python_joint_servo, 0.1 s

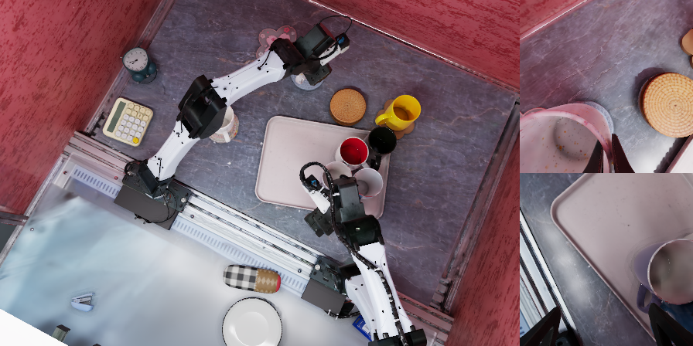R joints 40 55 44 -56 -11 -26, 143 -144 137, 16 37 -91, 93 -38 1, 88. L joints -28 134 120 -43 4 5, 511 20 119, 45 -31 -84, -57 -82 1, 10. Camera -53 -59 1299, 17 9 -98, 44 -90 0
right.servo_j([0.706, 0.968, 0.761, -0.978, -0.189, -0.448])
right.gripper.move(0.088)
left.servo_j([-0.489, 2.336, 2.087, -0.744, 0.066, 0.093])
left.gripper.move(0.010)

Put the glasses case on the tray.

right.servo_j([1.130, 0.835, 0.667, -0.989, -0.168, -0.292])
right.gripper.move(0.089)
left.servo_j([-0.490, 2.333, 2.064, -0.730, 0.055, 0.085])
left.gripper.move(0.002)
